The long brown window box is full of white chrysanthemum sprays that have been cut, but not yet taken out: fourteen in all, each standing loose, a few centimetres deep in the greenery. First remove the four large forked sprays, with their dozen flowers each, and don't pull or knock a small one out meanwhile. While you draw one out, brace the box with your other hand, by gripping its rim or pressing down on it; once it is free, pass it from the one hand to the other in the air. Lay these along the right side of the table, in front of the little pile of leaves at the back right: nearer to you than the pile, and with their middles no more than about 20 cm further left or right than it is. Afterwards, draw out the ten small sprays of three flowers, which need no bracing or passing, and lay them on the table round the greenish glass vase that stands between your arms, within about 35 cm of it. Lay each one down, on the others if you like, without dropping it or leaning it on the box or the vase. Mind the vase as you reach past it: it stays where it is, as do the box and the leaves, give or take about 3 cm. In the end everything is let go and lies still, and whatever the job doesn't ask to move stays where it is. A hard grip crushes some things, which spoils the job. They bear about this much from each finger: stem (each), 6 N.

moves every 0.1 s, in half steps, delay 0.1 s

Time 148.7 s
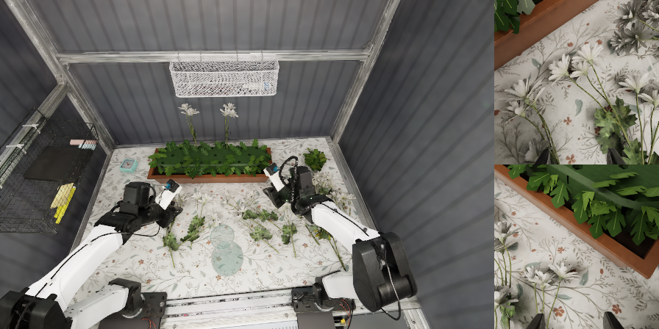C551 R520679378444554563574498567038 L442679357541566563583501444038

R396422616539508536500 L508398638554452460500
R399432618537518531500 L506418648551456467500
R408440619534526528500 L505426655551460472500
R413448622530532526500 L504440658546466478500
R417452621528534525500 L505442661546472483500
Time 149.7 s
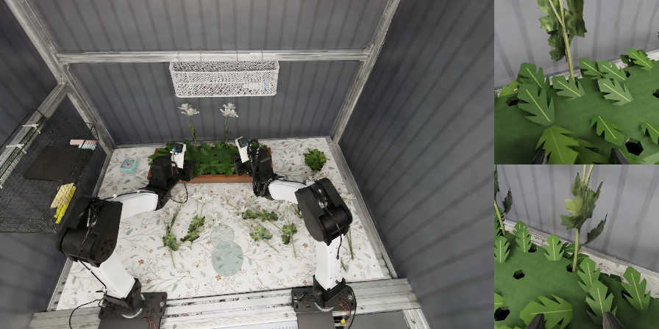C551 R493673410448525582584499554038 L444677404524534591597500474041

R497472501505502504500 L499450517517494492500
R494474499505500504500 L501458513514496493500
R494478498 L501462513511496494500
R494482498 L502468512509498495500
R497486497 L503478508506498496500
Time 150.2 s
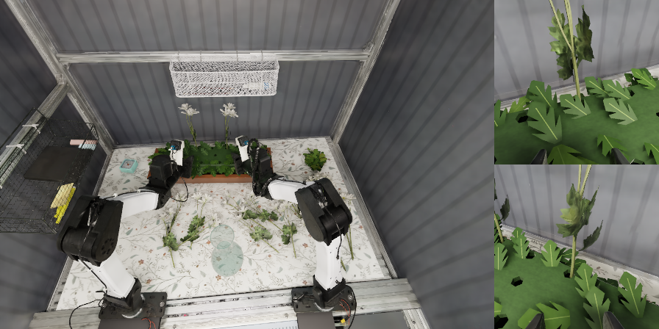C551 R493672411449524583585500552038 L444673406522528593597500477041

R499486497 L504490502
R499488497
R501488498
R501494498
hold
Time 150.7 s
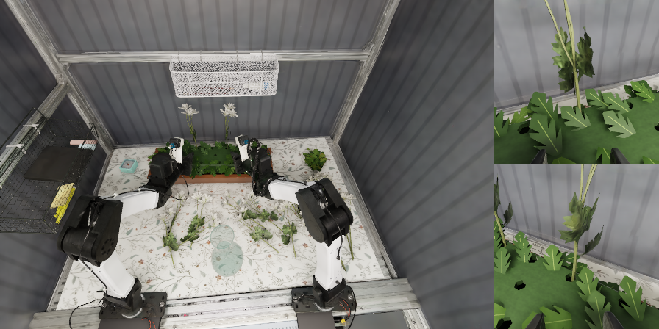C551 R493670411449522583585500552038 L444670407522525594597499478041

hold
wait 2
R484518522496502500500 L506518522493500501500
R471532542492502499500 L513534545487500501500
R461546561489502500500 L519542567483500499500
R461578561483504495500 L520558565478498501500
